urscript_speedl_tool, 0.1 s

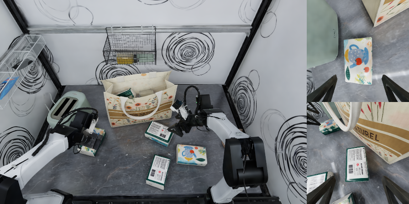R 107 733 477, -72 64 27, 47 18 86, 92. L -305 765 409, -9 90 44, 95 21 -24, 94. Camera 879, 0 77 64, 100 -1 0

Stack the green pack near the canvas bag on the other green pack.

speedl(in_tool([-0.034, 0.004, 0.036, 0.07, -0.03, 0.02]), a=5) # right
rq_move(4) # right
speedl(in_tool([0.000, 0.000, 0.000, 0.00, 0.00, 0.00]), a=5) # left
rq_move(0) # left
